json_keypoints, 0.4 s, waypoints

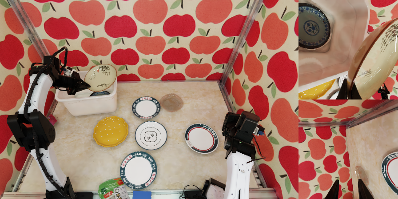R 288 -413 220, 86 -22 -46, -45 11 -89, 32. L 477 263 240, 41 -62 -67, 28 -61 74, 6. Camera -140 -54 858, 64 0 -76, -1 -100 -1
{"right": {"points": [184.6, -386.2, 275.4, 299.5, -415.4, 243.3, 276.2, -409.6, 197.0]}, "left": {"points": [428.7, 338.1, 319.7, 481.0, 255.1, 249.4, 473.7, 271.1, 229.9]}}

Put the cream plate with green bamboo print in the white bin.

{"right": {"points": [184.8, -386.3, 275.7, 299.8, -415.5, 243.6, 276.1, -409.6, 196.8]}, "left": {"points": [468.5, 391.5, 293.2, 522.7, 314.4, 218.3, 515.7, 326.2, 203.8]}}
